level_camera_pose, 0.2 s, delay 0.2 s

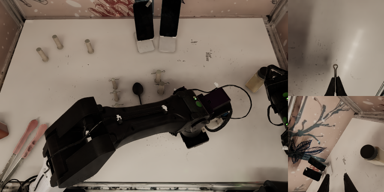R 362 500 324, 8 27 96, 51 81 -28, 25. L 149 651 182, 23 97 1, 31 -6 -95, 3. Camera 700, -1 90 44, 100 1 0
R591625331508527596551581472025 L537663295523597501531494405003

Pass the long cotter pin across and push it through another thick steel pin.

R557629321467530589559581494025 L524646311548588499480510402000
